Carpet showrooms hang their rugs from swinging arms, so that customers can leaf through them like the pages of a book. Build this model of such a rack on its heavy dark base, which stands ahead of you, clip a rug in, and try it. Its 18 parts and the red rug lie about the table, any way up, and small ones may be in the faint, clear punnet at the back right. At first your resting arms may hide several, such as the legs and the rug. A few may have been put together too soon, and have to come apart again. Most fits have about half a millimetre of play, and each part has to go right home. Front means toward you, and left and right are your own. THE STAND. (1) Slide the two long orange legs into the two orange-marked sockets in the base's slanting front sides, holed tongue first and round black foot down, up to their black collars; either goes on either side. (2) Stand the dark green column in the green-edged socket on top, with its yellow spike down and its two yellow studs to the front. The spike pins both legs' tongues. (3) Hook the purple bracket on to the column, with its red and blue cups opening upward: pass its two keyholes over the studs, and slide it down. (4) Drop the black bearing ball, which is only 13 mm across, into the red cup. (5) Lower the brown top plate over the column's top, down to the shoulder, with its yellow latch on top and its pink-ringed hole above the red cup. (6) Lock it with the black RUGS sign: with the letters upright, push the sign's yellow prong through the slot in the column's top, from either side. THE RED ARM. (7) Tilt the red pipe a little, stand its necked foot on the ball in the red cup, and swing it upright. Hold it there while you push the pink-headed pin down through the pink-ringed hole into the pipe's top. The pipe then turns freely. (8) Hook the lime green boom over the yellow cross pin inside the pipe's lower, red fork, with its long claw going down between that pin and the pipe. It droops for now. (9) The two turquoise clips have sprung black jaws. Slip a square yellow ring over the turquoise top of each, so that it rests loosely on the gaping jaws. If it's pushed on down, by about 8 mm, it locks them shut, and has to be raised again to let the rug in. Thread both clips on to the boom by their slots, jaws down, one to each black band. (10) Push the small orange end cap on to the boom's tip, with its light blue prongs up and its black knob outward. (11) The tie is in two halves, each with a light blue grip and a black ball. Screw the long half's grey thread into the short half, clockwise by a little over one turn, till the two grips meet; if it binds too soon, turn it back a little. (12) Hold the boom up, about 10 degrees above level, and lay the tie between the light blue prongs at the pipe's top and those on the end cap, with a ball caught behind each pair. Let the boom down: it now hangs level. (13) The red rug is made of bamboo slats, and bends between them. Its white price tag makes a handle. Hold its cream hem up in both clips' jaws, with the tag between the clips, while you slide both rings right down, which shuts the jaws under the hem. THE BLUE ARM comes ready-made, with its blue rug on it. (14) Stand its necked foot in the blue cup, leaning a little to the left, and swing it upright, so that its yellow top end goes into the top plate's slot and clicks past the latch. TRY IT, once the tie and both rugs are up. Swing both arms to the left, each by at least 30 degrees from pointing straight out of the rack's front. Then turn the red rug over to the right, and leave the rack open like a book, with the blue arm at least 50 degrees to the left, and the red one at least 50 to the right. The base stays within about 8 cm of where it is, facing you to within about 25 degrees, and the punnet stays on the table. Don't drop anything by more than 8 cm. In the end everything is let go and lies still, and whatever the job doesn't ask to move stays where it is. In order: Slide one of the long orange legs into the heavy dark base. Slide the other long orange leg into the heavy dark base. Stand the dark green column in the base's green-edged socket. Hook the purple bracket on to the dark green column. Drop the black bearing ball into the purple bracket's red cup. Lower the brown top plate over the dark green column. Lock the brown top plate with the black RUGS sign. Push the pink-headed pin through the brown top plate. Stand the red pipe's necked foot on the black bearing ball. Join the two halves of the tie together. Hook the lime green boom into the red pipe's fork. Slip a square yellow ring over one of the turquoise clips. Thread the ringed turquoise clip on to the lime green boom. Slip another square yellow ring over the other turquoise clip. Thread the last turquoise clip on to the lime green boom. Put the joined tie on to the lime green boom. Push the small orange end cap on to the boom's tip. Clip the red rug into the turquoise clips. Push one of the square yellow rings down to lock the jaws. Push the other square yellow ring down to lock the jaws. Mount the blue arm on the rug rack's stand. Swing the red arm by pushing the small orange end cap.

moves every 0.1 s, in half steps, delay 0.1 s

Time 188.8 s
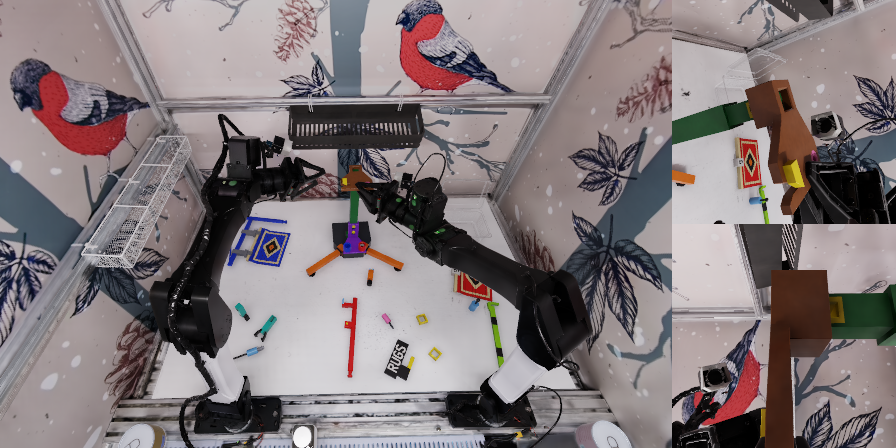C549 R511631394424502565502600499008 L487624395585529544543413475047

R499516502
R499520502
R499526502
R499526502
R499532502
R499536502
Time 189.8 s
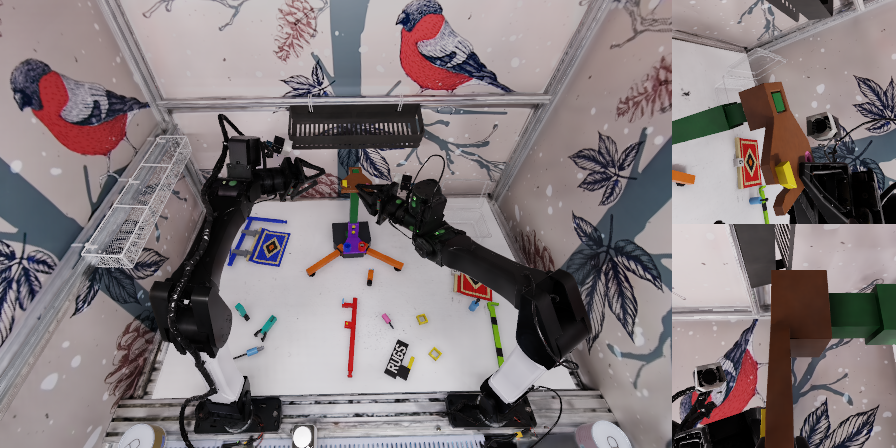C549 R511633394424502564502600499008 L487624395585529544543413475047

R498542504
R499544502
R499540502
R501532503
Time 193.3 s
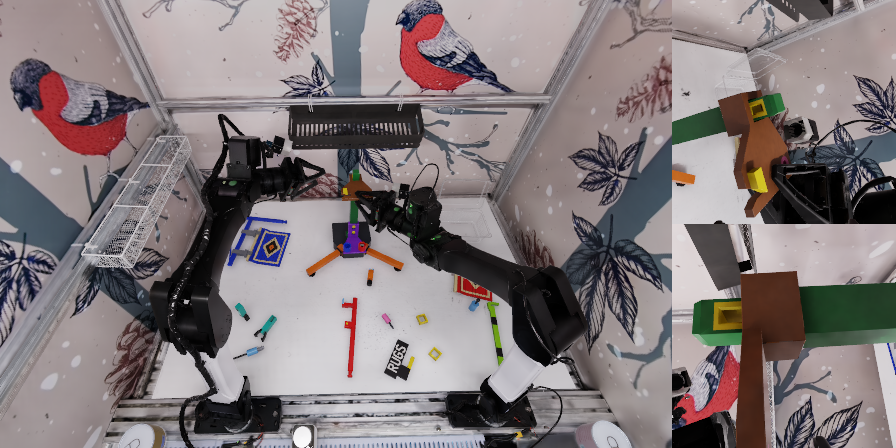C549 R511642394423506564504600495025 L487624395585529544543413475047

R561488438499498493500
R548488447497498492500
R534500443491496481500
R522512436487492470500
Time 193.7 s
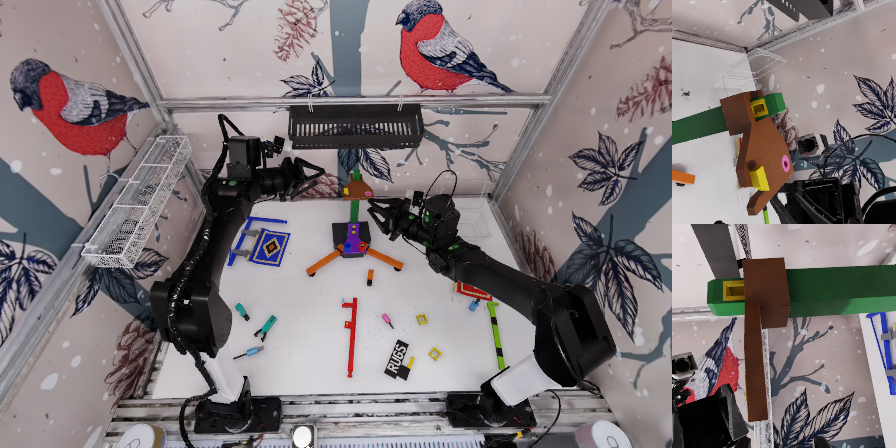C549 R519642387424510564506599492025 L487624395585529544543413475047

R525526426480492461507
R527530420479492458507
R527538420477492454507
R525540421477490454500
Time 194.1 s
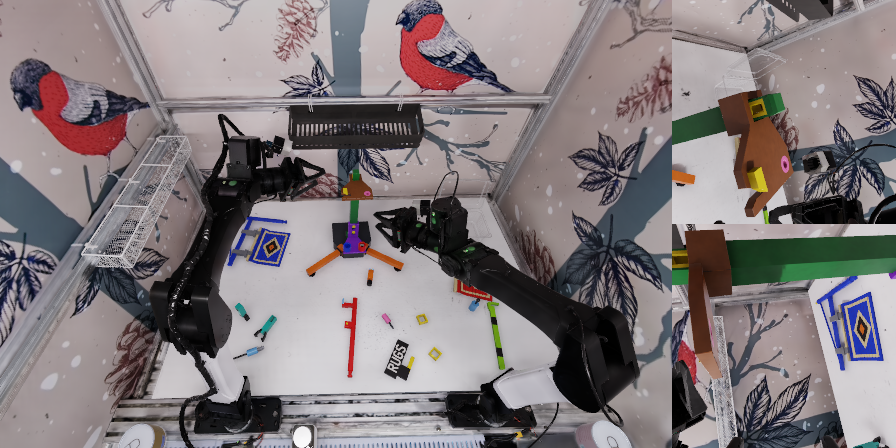C549 R523648377425531559523595480032 L487624395585529544543413475047

R528540423478492455500
R532544424480492456500
R525526445489496466500
R526524448489496466500
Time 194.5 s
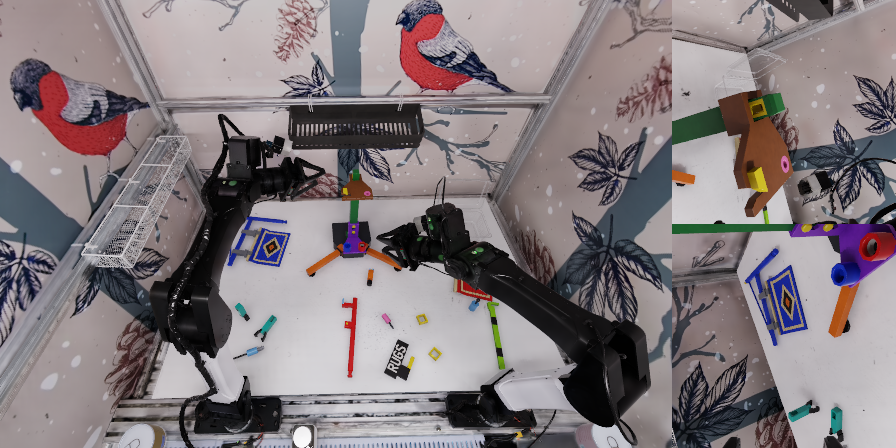C549 R526657366431555548543584467034 L487624395585529544543413475047

R526526448489496466500
R524514456494496473500
R526520452493494471508
R527526451492494470508
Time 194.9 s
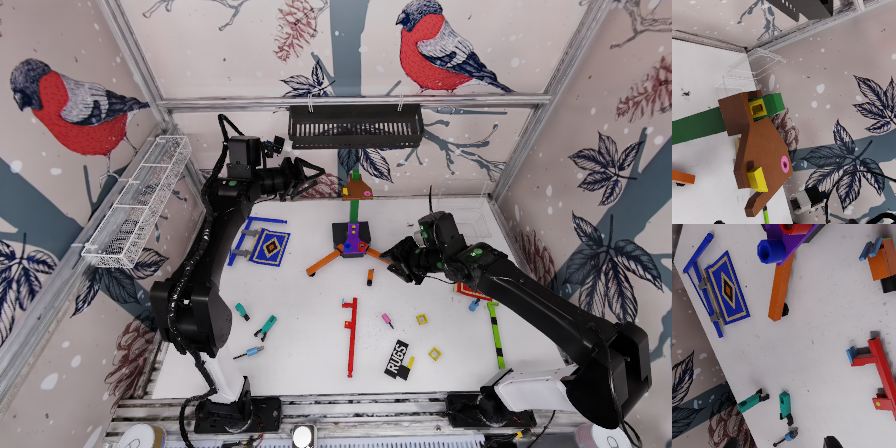C549 R529665358440569539557572460036 L487624395585529544543413475047

R522522455493494473500
R526530452492494470500
R529538450491496467500
R527534455492496470500
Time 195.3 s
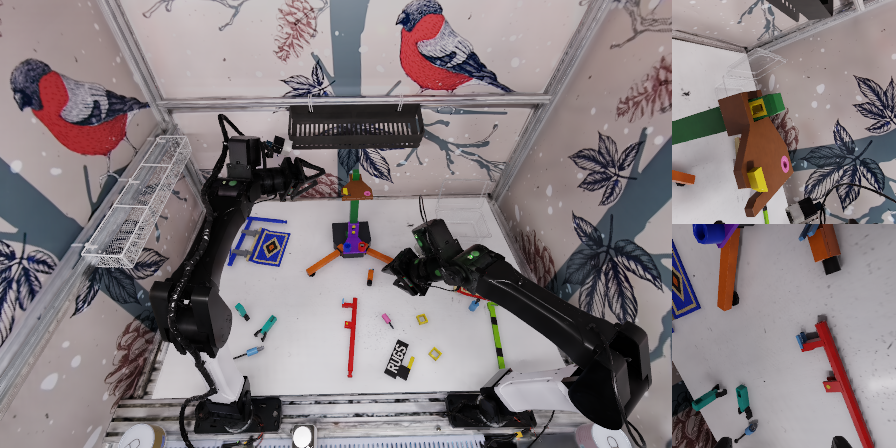C549 R532672351449580531567560456042 L487624395585529544543413475047

R530546452488496468507
R535556448483496464507
R530552452486496467500
R532558449483496464500
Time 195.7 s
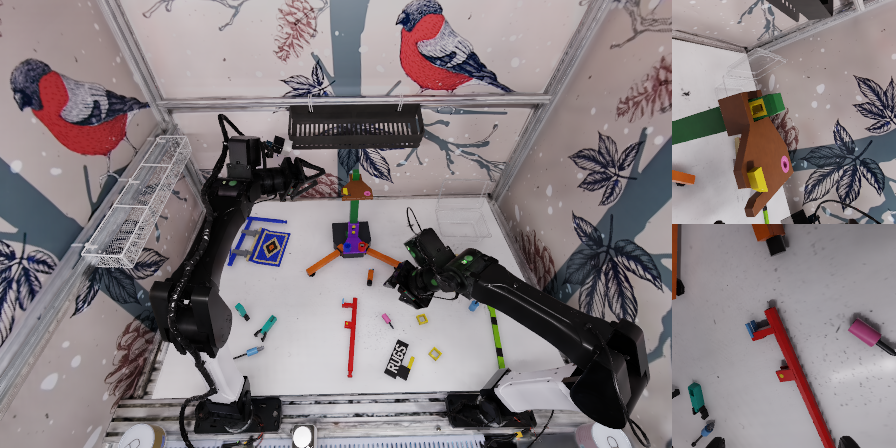C549 R534678343459588523576547454048 L487624395585529544543413475047

R536560444482496461500
R532550453484498467500
R535550452484498467500
R536544455484500467500
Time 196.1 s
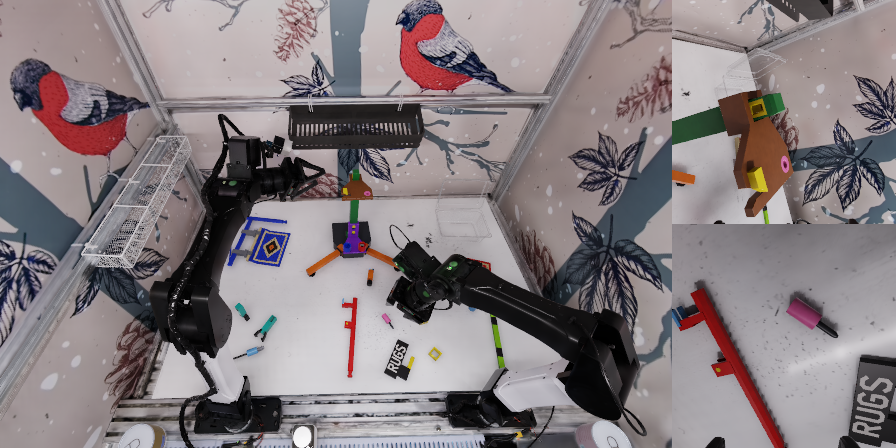C549 R537687335473595513583530454048 L487624395585529544543413475047

R534544454486500467500
R528530467489500475500
R528524471491500476508
R527520475492500479508
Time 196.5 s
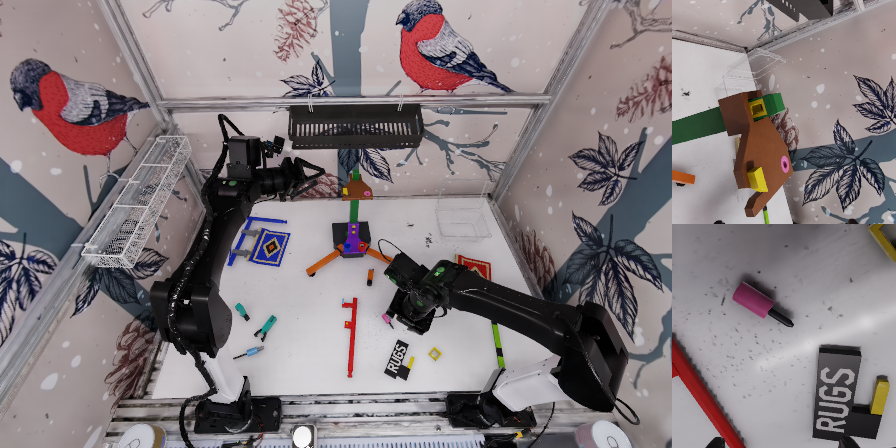C549 R539693330483598506587517453050 L487624395585529544543413475047

R525520474492500479500
R526518477494500480500
R525514478495500482500
R524514480495500482500
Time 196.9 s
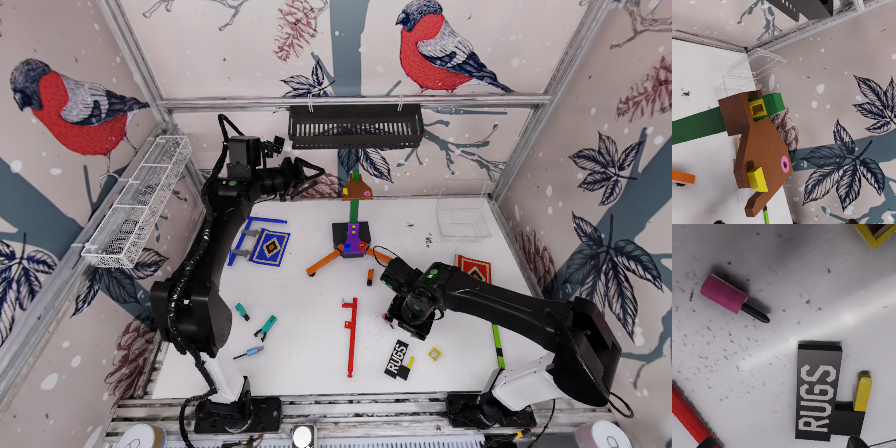C549 R540696327489599501588510453055 L487624395585529544543413475047

R524514480495500482500
R522514479495498482500
R523510482497498483500
R522506486498500486500
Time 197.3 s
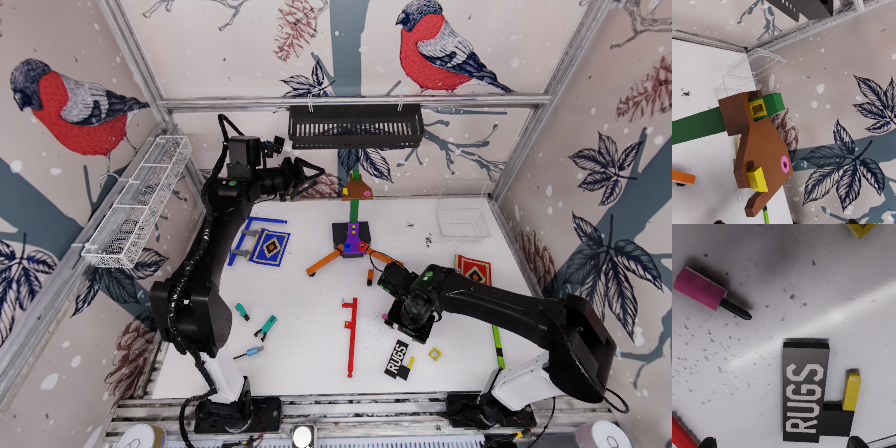C549 R541698325493600498588505454055 L487624395585529544543413475047

R520502489499500488500
R519502491500500489500
R519500491500500489500
R519500491500500489500
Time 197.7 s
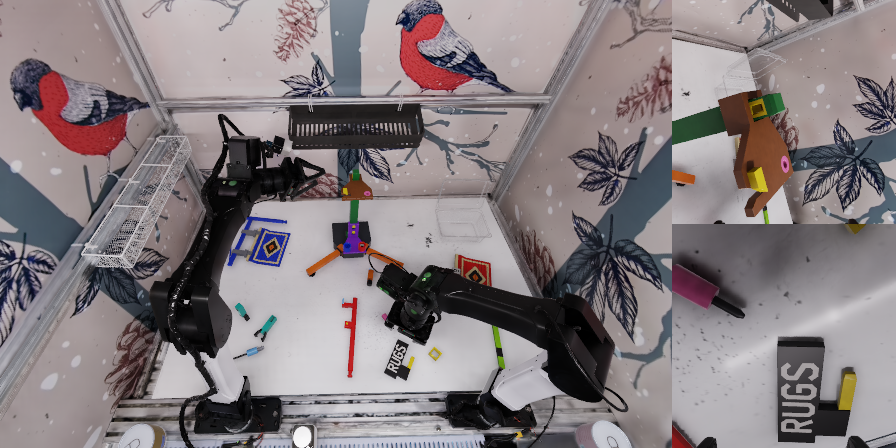C549 R541699324495600498589504454055 L487624395585529544543413475047

R516500494500500491500
R512498497
R507498499
hold
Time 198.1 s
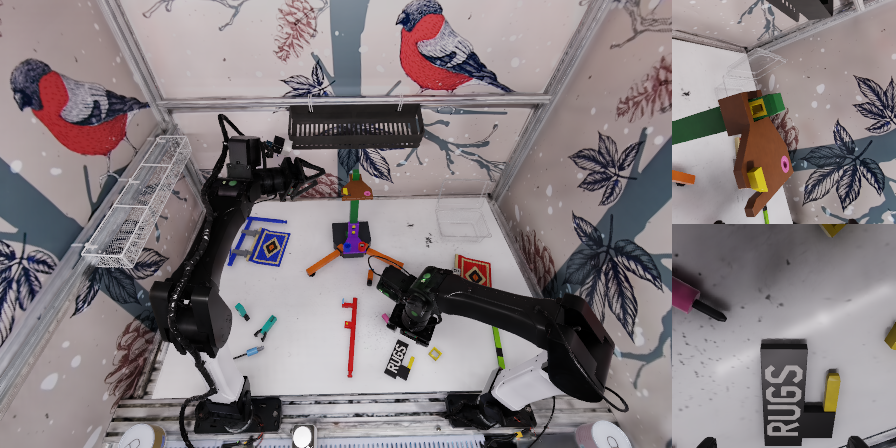C549 R543699323499600498589500454055 L487624395585529544543413475047

hold
hold
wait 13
R497526503
R498552505500502500500
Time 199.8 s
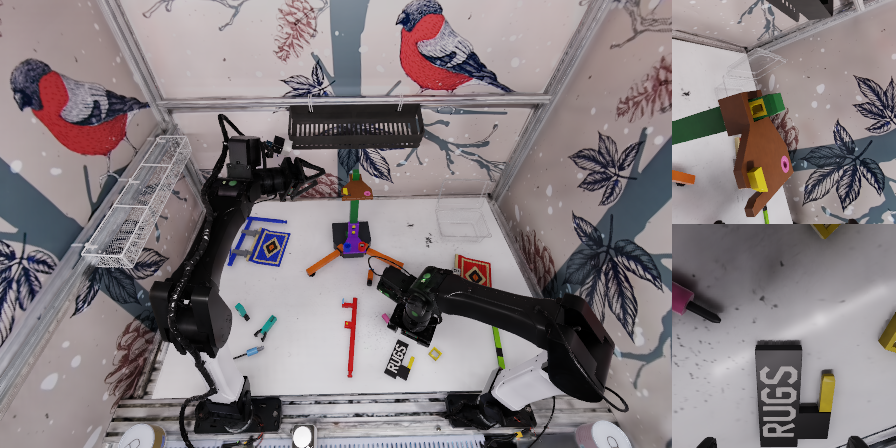C549 R544699323499600498589499454055 L487624395585529544543413475047

R498574504
R501580503
R496564505
R492550507
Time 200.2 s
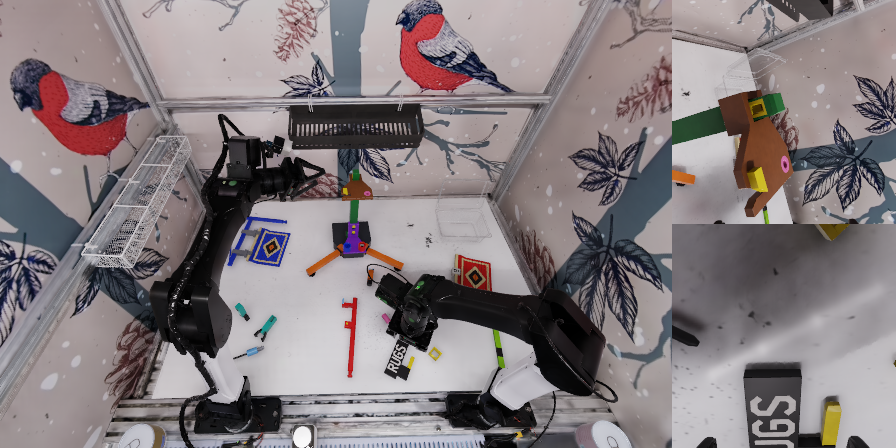C549 R544708323501600496589497454055 L487624395585529544543413475047

R494544508
R498542505
R501538503
R502528501
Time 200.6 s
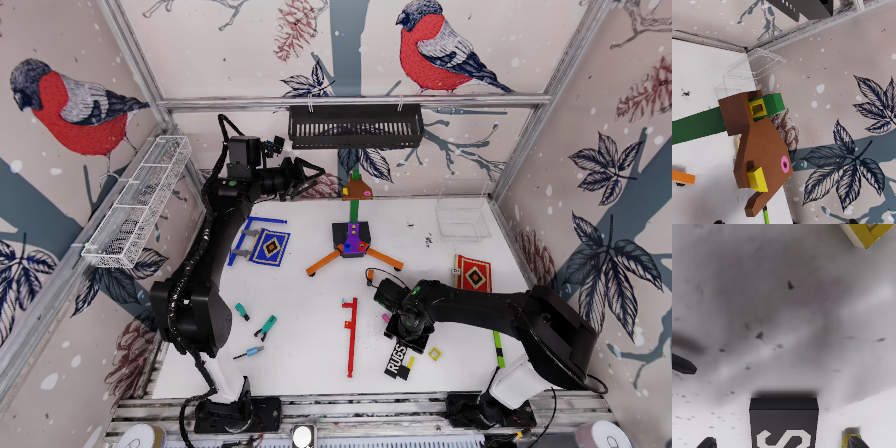C549 R543713324499600498589499454055 L487624395585529544543413475047

R503526499
R503528497
R505530498
R508526497
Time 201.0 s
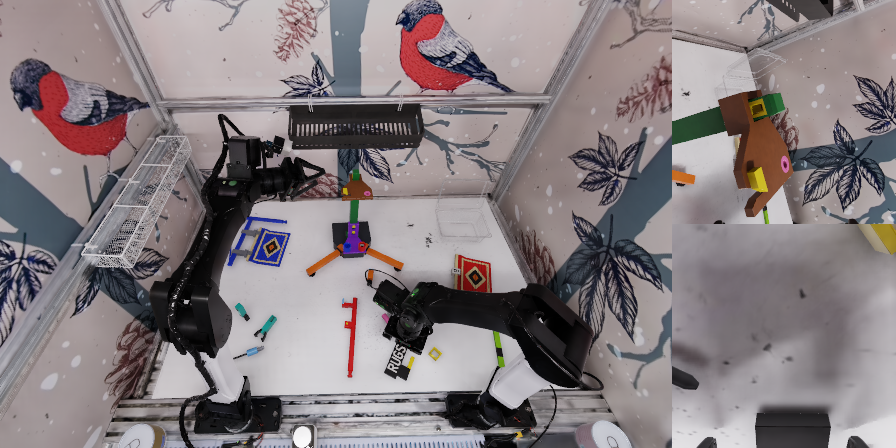C549 R543715324498600498589501454055 L487624395585529544543413475047

R508522497
R506518496
R509516495
R509514495
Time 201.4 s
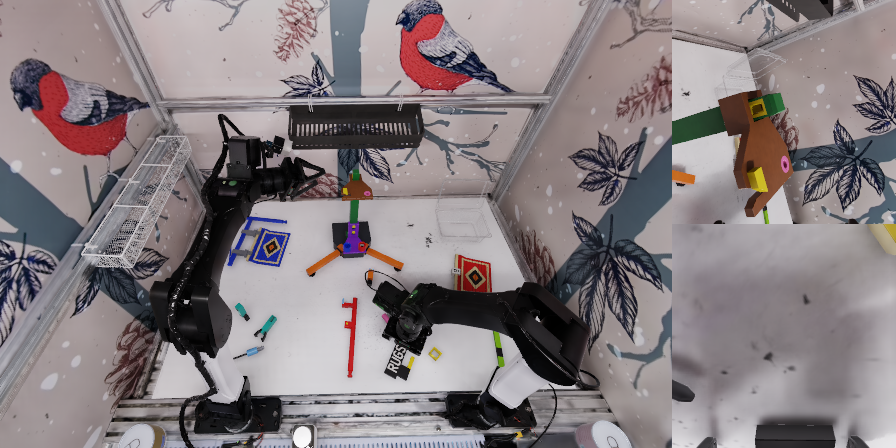C549 R542717324498600499589501454055 L487624395585529544543413475047

R509512495
R509510495497502497460
R509508495496502498460
R506504496498502499464
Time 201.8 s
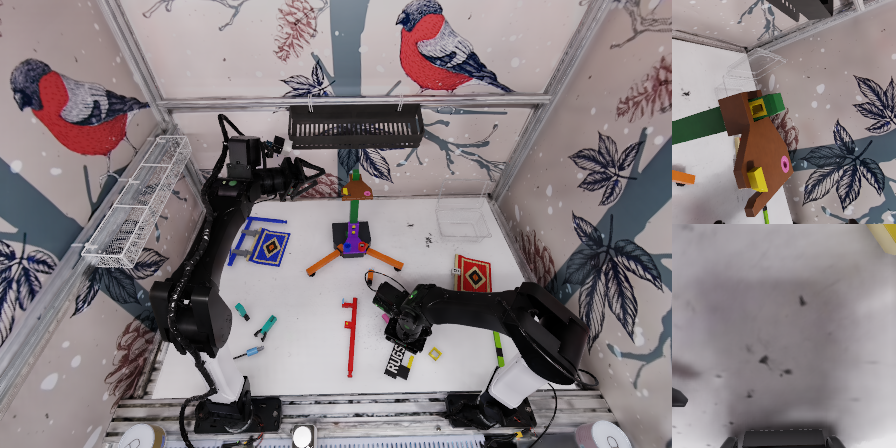C549 R543717324499600498589500454035 L487624395585529544543413475047

R506504496498502499468
R506504496498502499468
R506504496498502499468
R506504496
R506504496
R503504497
R504504495
R504486495 L512514477501498498495
R504468495 L523526453501494498495
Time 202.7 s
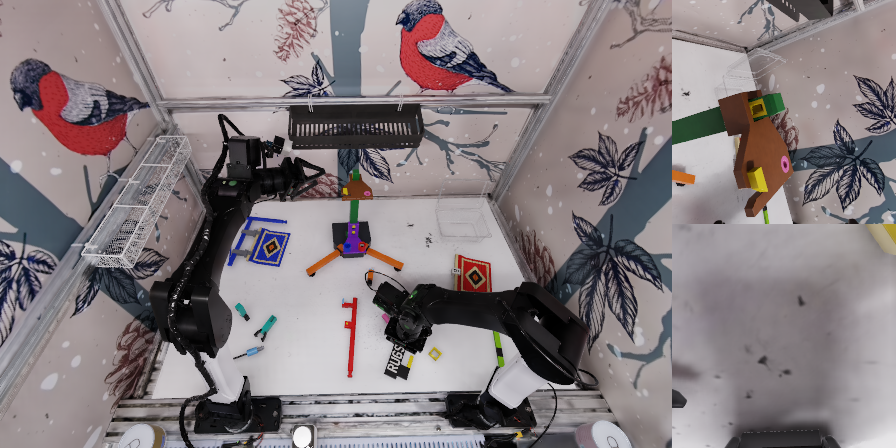C549 R543717324499600498588500453033 L487624395585529544543413475046

R504452495 L532532433502492496500
R500450500 L530500448511494496500
R492436512503506508490 L528486453516492494500
R490428517503514512490 L527494455516488494500
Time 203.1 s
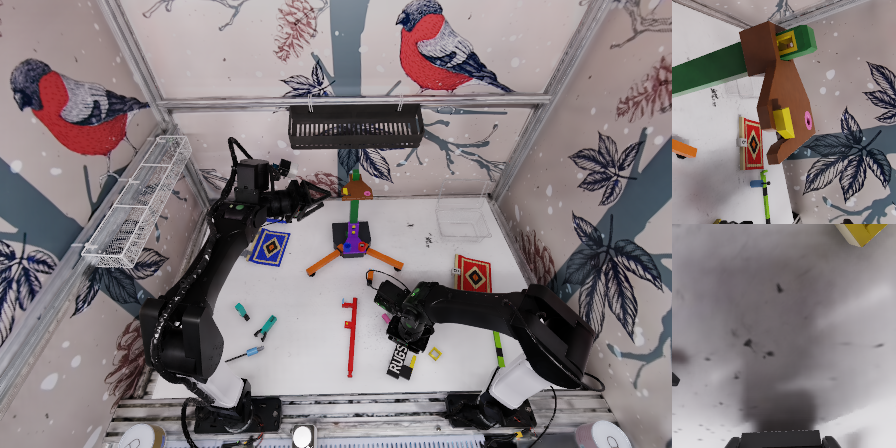C549 R544714323500600497588499453033 L491633384584531544543412480043

R491418520502520514490 L531516441510488493500
R491434516503514512490 L525504459510490493500
R491438516501516513490 L523498464512488492495
R492440514500520515490 L524500462514486493495
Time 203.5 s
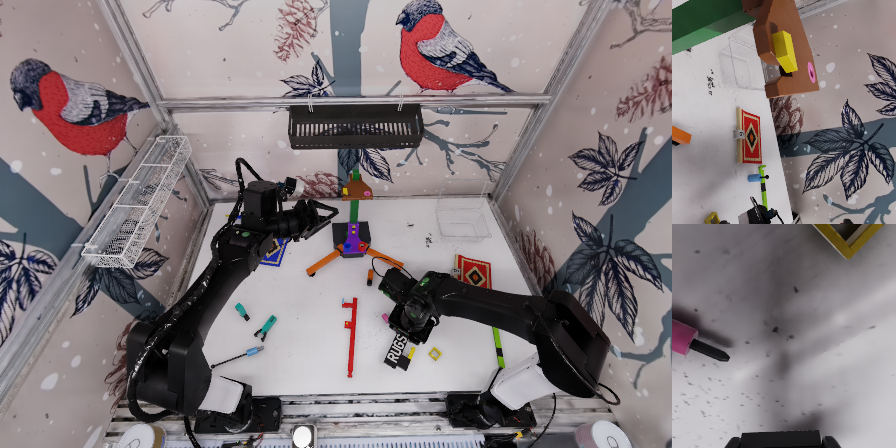C549 R543705326494600499584505446033 L495638375583530547542412481042

R488428521500524520490 L530514443510488493500
R485436518503518517490 L523502460510490493500
R485436518503518519490 L521498463510488492494
R487436518503520519490 L523504460510486492494
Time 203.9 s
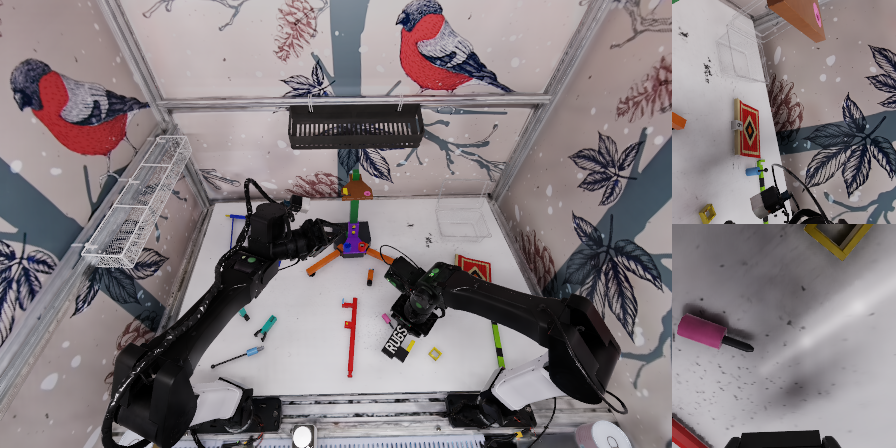C549 R543699329488599501577510437033 L500643365582528549542411481037

R487426525502524521490 L530518443508486493500
R485436519504518520490 L520506461508488493500
R485434519504518520490 L517502466510484492500
R486434516503520519490 L519506463509482491500
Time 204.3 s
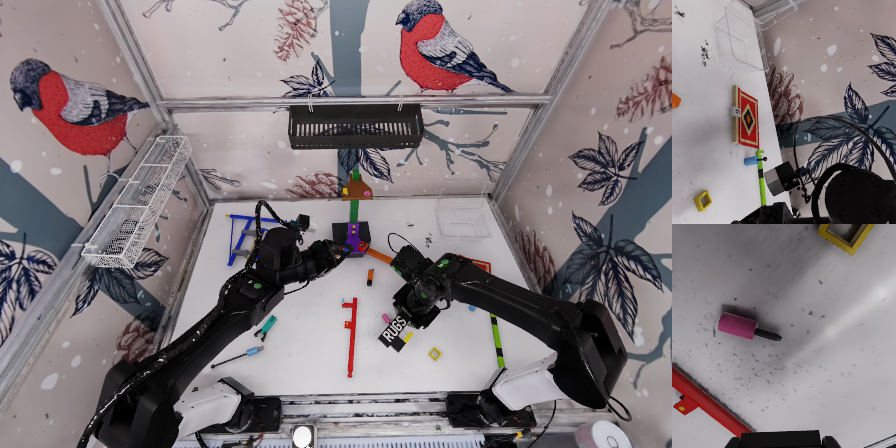C549 R542692332482598503569515429033 L505648355582527551541411481033

R485422524504524521490 L525518445509482491500
R485432519504518520490 L516506464507486490500
R487432518504518520490 L513502471507482490495
R487432518504520520490 L517504468507480490495
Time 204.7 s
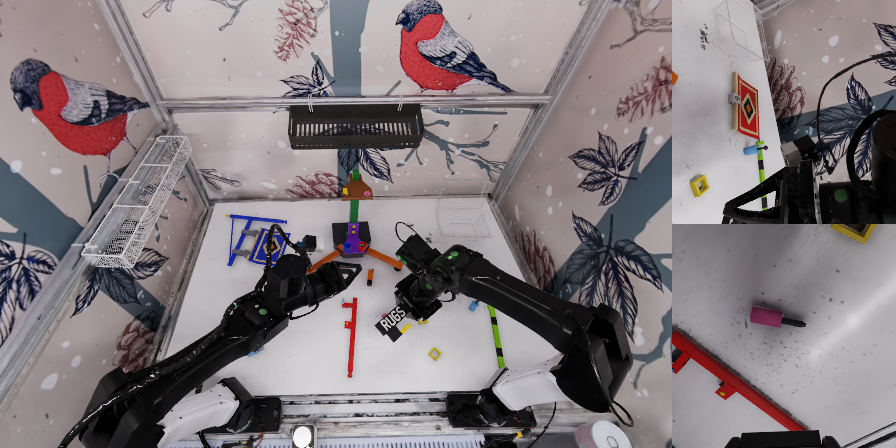C549 R541685335476597506559520422033 L509653346580526554541411481032

R488424523505522522490 L522514451507482490500
R487432520506518520490 L515508463507484490500
R488436517507516519490 L507502479507480490494
R487444514505514518490 L505496485507482490494
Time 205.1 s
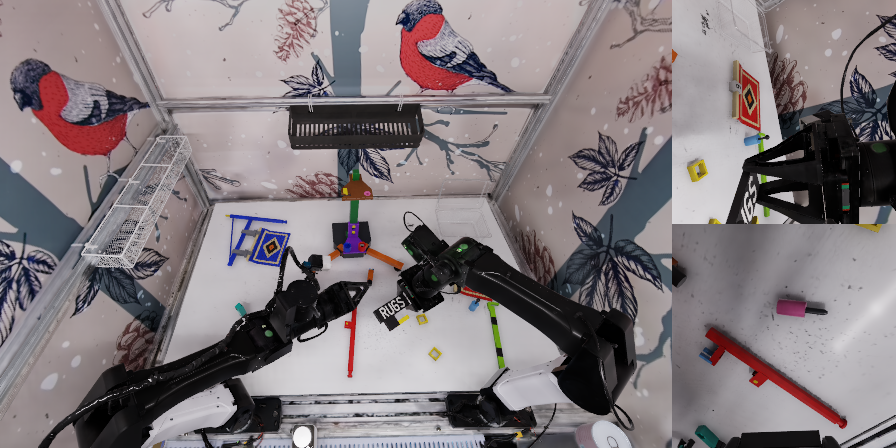C549 R541679339471595510549524416033 L513659337579525556541411482027

R487444514506514516490 L506496481505484489500
R489444515506512516490 L505496485505486489500
R488448512507508514490 L502494490505486489500
R491452509507506514490 L501492492504488491500
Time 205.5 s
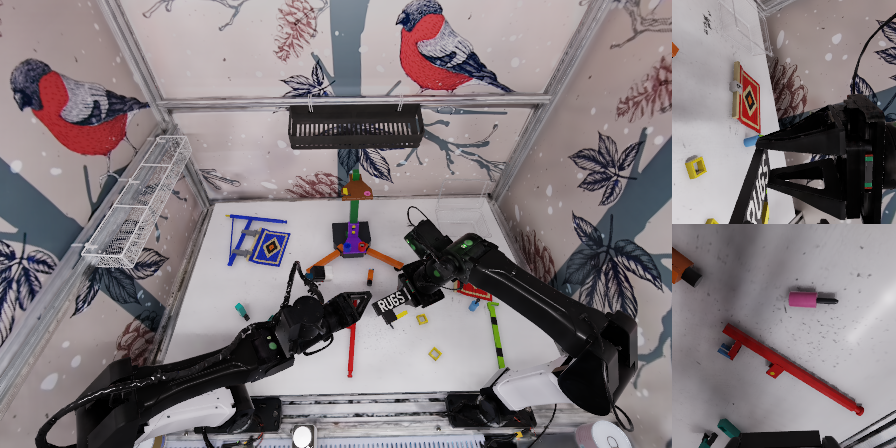C549 R540676340468594512542525413033 L515661332577523560540410482023

R492456507505506513490 L502494495503490493500
R492456507508506512490 L502496495503490493500
R490454508508504512490 L503500493502492495500
R489452510508504512490 L504504491501492494500
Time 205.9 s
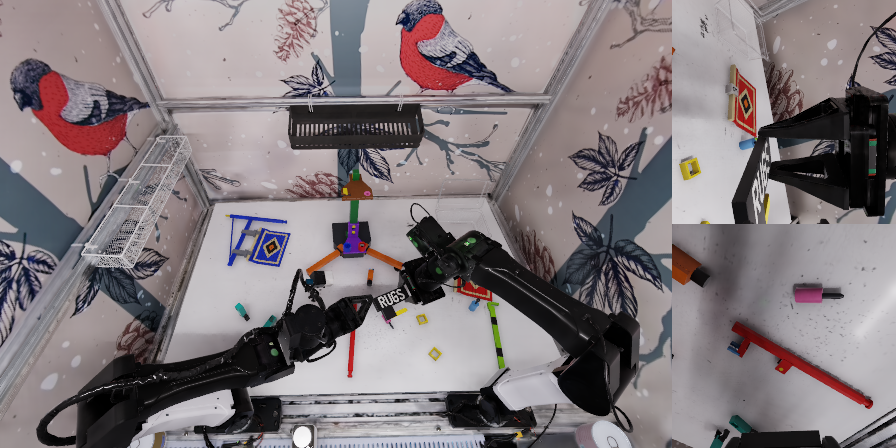C549 R540674341467593513538526411033 L516661330576521562539410482023

R490456508508502512490 L502502495500494496500
R490462507508502510490 L500500500500494496500
R492468503507500510490 L500498504502494496500
R492468503507500508490
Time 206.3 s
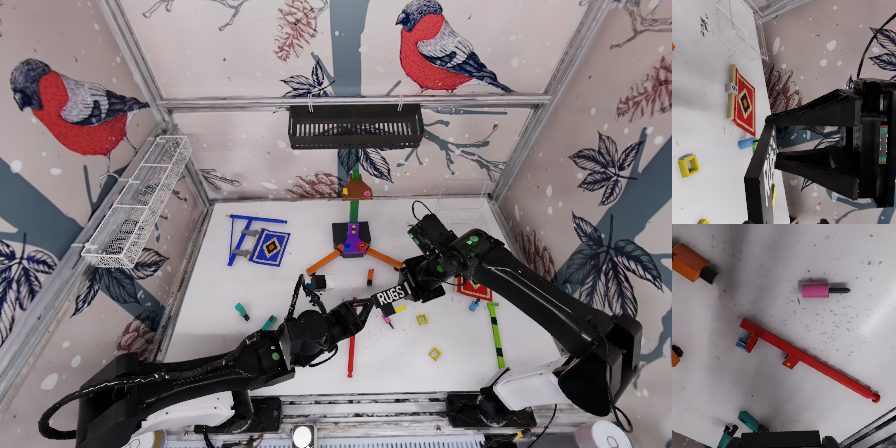C549 R540672341466593514536527411033 L516661329575520563538409483023

R492468503507498508490
R492468503507498508490
R492472503507498508490
R495480502504498506490
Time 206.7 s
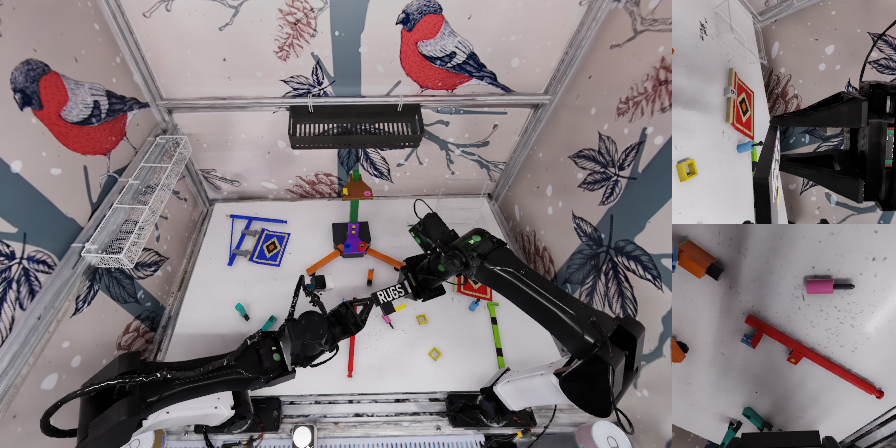C549 R539670342464592515535529411033 L516661329574519564538409483023

R497492501
hold
hold
hold
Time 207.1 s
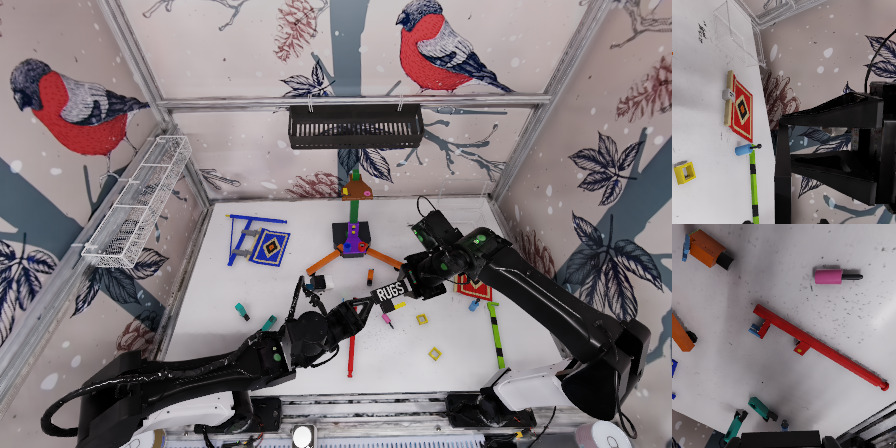C549 R539668342462591516535531412033 L516661330574518565537409483023

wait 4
L514504513
L527508528
L526504525
L529484528
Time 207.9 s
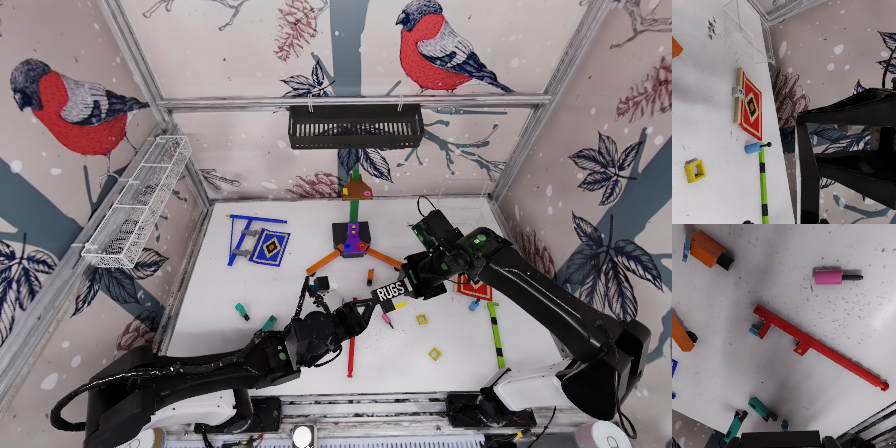C549 R540668342462591517535531411033 L518665331573521565540410484023

R491498496 L532476527503502493500
R487496494 L532472527503504493500
R479496488497494507490 L532470526503504493500
R471494482495492511490 L531466523504504491500
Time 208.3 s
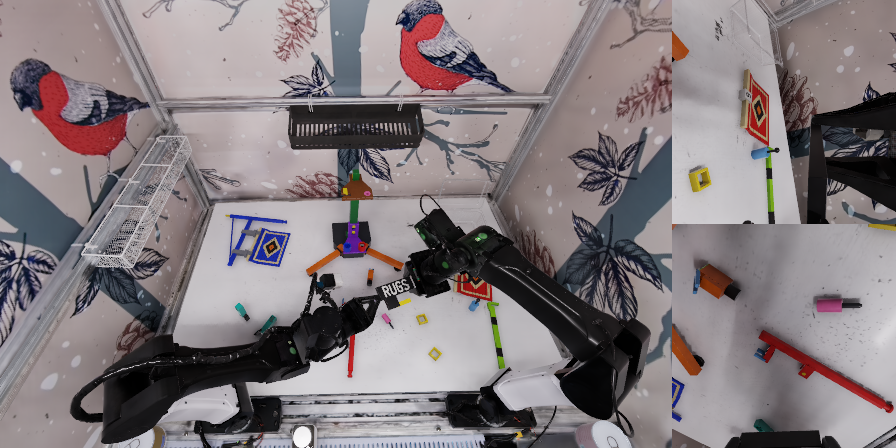C549 R543669345468593521533531411033 L521668334572523565542410486023

R468492479493490515490 L531464523505504489500
R463492475492488518490 L529460519505504489500
R456490471491486520490 L529458518506504487500
R453490468488486521490 L531458518508504488500
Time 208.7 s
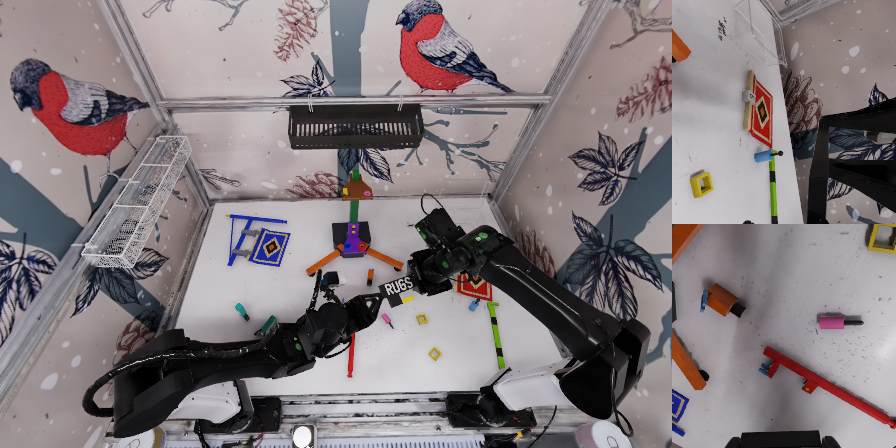C549 R546669346473593524532532411033 L523669336572525565543411487023

R451490467488484521490 L531458518508506488500
R448490465489484526490 L526454516508506488500
R442490463488482527490 L524452511508506488500
R440488462488482527490 L521452507508506488477
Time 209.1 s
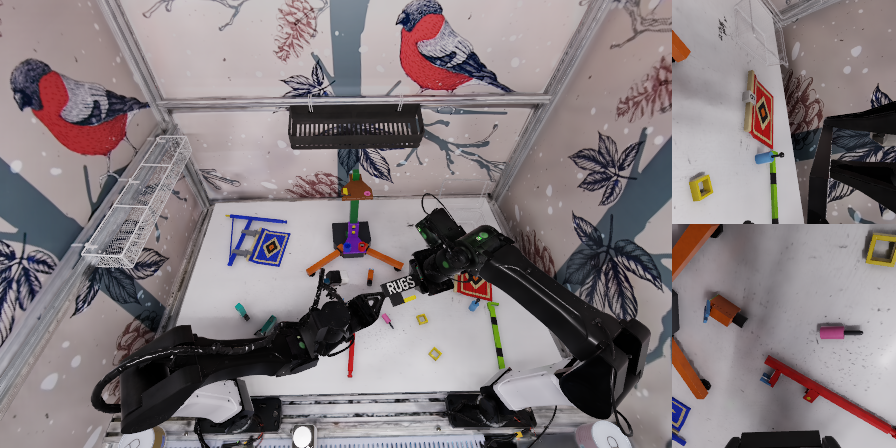C549 R547669347475594525531532411033 L524670337572525565543411487023

R440488462486482527490 L519450506508506488477
R440488462486482527490 L516462507506504492492
R442490463488482527490 L515468507505504494500
R442490463488482527490 L513468506505504494500
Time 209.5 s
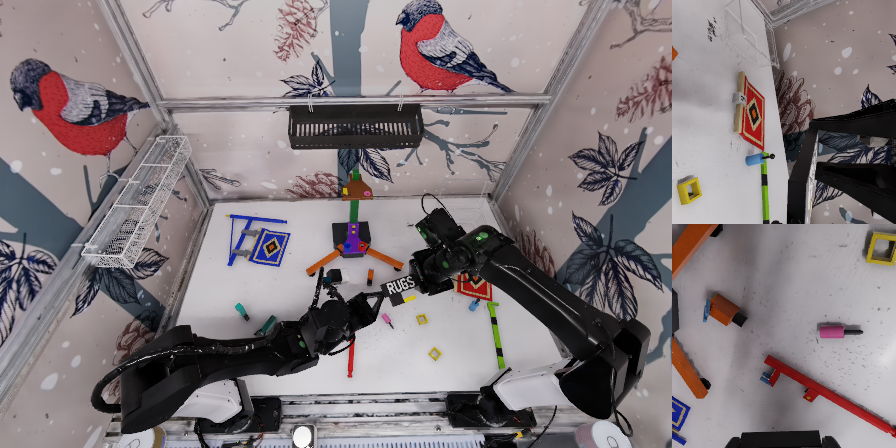C549 R547669347475594525531532411033 L525668337573522565541410485000

R442490463488482527490 L513468506505504494500
R442490463488482527490 L515468507505504494500
R442490463488482527490 L515468507505504494500
R442490463486482527490 L515468507505504494500
R440488462488482527490 L515468507505504494500
R442488463488482527490 L513468506505504494523
R442490463488482527490 L513468506505504494523
R442490463488482527490 L515464505506504492517
R440490462488482527490 L521450503508506486500
R440490462488482527490 L506446492508506486500
